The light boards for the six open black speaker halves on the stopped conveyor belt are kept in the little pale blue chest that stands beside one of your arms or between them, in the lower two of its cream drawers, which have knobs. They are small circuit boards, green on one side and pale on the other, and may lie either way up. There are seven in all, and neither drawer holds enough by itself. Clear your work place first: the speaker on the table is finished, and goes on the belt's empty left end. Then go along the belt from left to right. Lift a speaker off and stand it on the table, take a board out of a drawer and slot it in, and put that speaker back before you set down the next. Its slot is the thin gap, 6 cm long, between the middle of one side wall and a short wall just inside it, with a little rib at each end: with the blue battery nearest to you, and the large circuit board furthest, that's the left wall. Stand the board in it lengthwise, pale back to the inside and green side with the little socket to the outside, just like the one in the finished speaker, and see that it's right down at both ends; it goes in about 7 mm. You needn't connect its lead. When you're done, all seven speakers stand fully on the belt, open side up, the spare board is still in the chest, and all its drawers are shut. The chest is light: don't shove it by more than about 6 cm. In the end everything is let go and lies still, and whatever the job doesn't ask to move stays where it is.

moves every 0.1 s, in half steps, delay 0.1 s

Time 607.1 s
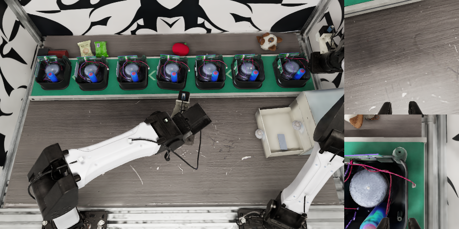C566 R615696381497588547600501503017 L498696324507589545598502481017

R455430435504524495534 L500496500
R454444439501530496518
R442446447502534494500
R441442455505538494500
R446444453506542492500
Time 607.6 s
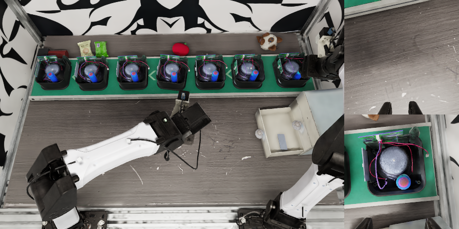C566 R605685370503588547600502490050 L498696324508589546598502480017

R448446450506546492500
R448450447506550492500
R457458449506548492500
R457480442504552493500
R460502436502556491500
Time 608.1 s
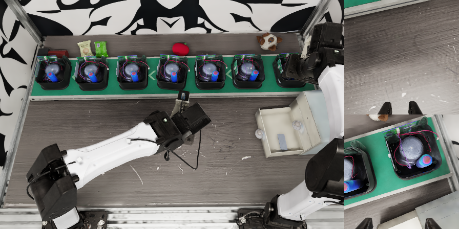C566 R590678363514586549595501470050 L498696324508589546598502480017

R470510439501550493500
R474514437502550491500
R478514435505554491500
R484512438506550489500
R479514434506550489500
